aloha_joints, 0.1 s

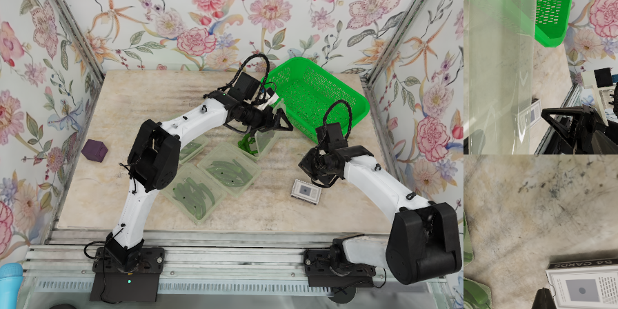R joints 12 74 43 -37 -4 52, 270 -231 86, 36 15 -92, -56 -76 -34, 1. L joints -38 129 110 -30 45 -36, 368 -138 160, -8 -83 -55, -30 -51 81, 89. Camera -148 13 885, 51 0 -86, 1 -100 1
[-0.671, 2.257, 1.915, -0.523, 0.789, -0.628, 0.95, 0.216, 1.284, 0.758, -0.654, -0.075, 0.900, 0.01]

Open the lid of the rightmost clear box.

[-0.682, 2.229, 1.817, -0.225, 0.820, -0.795, 0.97, 0.212, 1.281, 0.756, -0.655, -0.074, 0.898, 0.02]
